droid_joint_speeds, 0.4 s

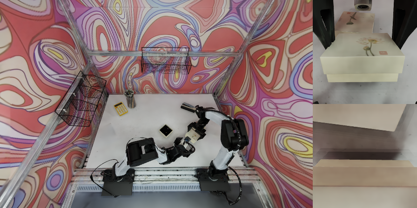R joints 7 105 68 -66 -18 52, 258 -223 57, -26 28 -92, -74 -67 0, 86. L joints -76 120 51 44 -24 -11, 197 -163 55, 61 -69 -39, -75 -66 0, 91. Camera -112 67 907, 63 -1 -78, -1 -100 0

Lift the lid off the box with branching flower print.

[0.01, 0.00, 0.01, 0.00, 0.00, 0.01, 0.08, 0.01, 0.00, 0.00, 0.00, 0.01, 0.00, 0.00]
